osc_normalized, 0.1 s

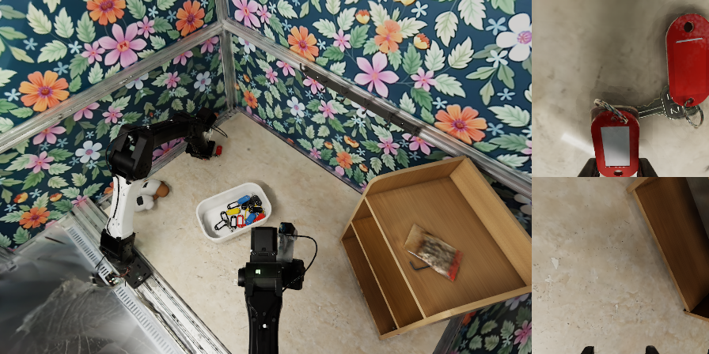R 292 -155 214, 55 -17 -82, 38 -82 43, 33. L 452 427 26, 15 10 -98, 53 -85 -1, 22. Camera 60 -259 1010, 41 37 -83, 67 -74 0

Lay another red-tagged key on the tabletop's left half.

[0.000, 0.000, 0.000, 0.000, 0.000, 0.000, 0.27, -0.003, 0.000, 0.000, -0.001, 0.006, 0.002, 0.26]
